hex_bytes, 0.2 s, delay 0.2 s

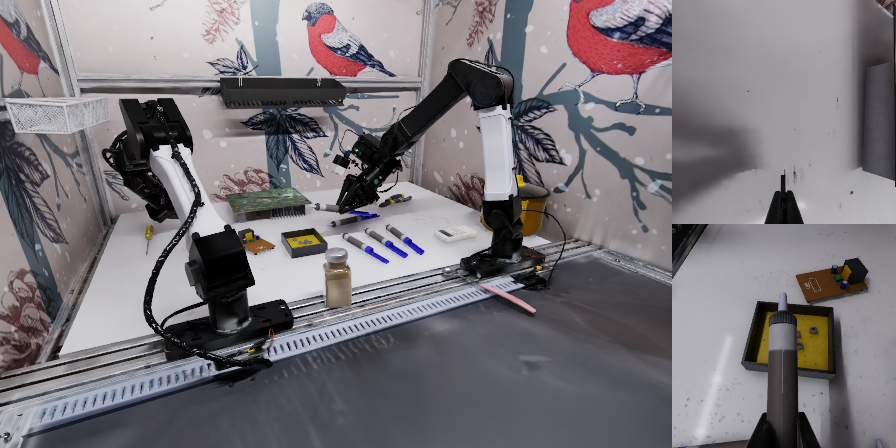R 14 298 868, -70 59 -40, -48 2 88, 18. L -437 353 953, 32 75 58, 76 -56 32, 3. Camera 390, 0 37 93, 100 0 0

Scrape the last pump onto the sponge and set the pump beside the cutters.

7F98117FE8118167D0FFF7F07DF8268067FA7F5FFF
